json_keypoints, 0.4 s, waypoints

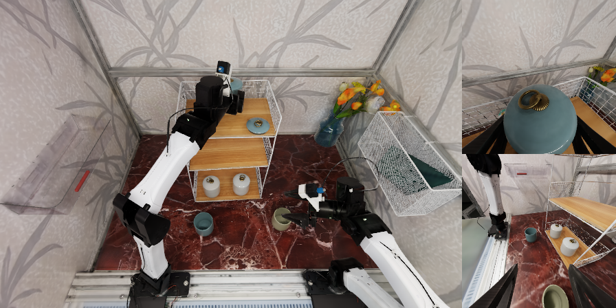R 188 -123 245, 26 93 -27, 96 -27 -1, 75. L 485 62 472, 94 -30 -17, -31 -95 0, 79. Camera -118 66 880, 63 -1 -77, -1 -100 1
{"right": {"points": [157.3, -234.5, 277.7, 142.4, -110.5, 245.2, 234.0, -136.1, 244.6]}, "left": {"points": [372.9, 98.7, 492.5, 469.9, 14.9, 471.6, 500.7, 109.3, 471.9]}}

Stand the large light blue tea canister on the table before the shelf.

{"right": {"points": [157.0, -234.7, 276.9, 155.2, -114.3, 244.4, 220.8, -132.6, 244.0]}, "left": {"points": [372.9, 98.7, 492.5, 472.3, 22.7, 471.6, 498.1, 100.9, 471.8]}}
